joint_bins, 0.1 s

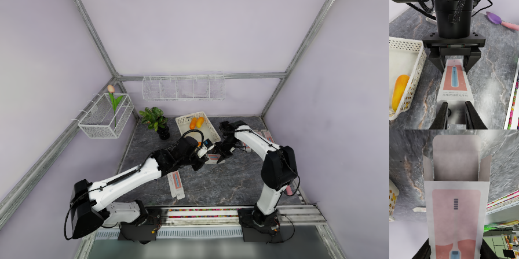R joints 22 109 91 -79 -32 80, 273 -97 136, -30 46 -84, -87 -50 3, 48. L joints -52 79 66 -27 6 5, 234 -27 223, 36 -67 -65, -87 -49 2, 19. Camera -47 22 791, 64 1 -77, 1 -100 0

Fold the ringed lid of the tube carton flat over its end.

128 128 128 128 128 128 104 128 128 128 128 128 128 58
